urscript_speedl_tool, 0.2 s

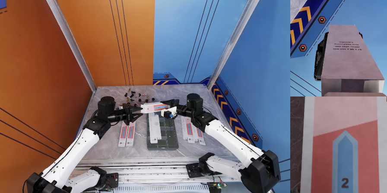R 83 561 430, -85 25 46, 5 -83 55, 48. L -40 528 371, 88 28 38, 2 -82 57, 27. Camera 847, -2 74 67, 100 3 0

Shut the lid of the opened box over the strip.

speedl(in_tool([-0.002, 0.000, -0.003, 0.00, 0.00, 0.00]), a=5) # right
rq_move(159) # right
speedl(in_tool([0.033, -0.001, 0.033, 0.00, -0.03, -0.02]), a=5) # left
rq_move(185) # left
